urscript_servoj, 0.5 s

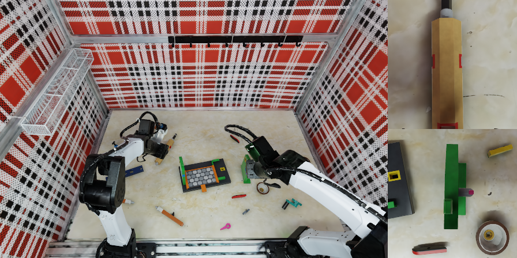R joints 35 73 61 -55 14 30, 259 -178 170, 45 0 -89, 1 -100 1, 40. L joints -7 104 67 -24 10 15, 422 218 71, 45 -24 -86, -44 -90 2, 58. Camera -121 64 886, 64 -1 -77, -1 -100 0
servoj([0.6126, 1.2706, 1.0600, -0.9640, 0.2501, 0.5297]) # right
rq_move(143) # right
servoj([-0.1182, 1.8136, 1.1606, -0.4245, 0.1829, 0.2601]) # left
rq_move(92) # left

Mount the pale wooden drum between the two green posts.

servoj([0.6171, 1.2578, 1.0369, -0.9047, 0.2780, 0.5364]) # right
servoj([-0.1182, 1.8157, 1.1621, -0.4237, 0.1810, 0.2596]) # left
rq_move(91) # left
